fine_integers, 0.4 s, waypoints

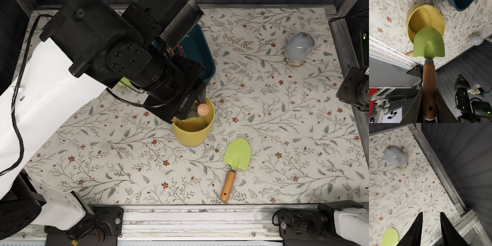R 273 -342 234, 42 -38 -82, -49 -86 15, 33. L 199 21 304, 0 -51 -86, 80 -51 30, 23. Camera 0 37 726, 37 1 -93, 2 -100 -1
27279,-34246,23363,26758,-6415,7480,3337,19852,2055,30384,23608,11935,-3211,2270

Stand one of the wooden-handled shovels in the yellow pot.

27282,-34237,23381,26760,-6416,7486,3426,21947,-238,24208,23003,13928,-5823,1216
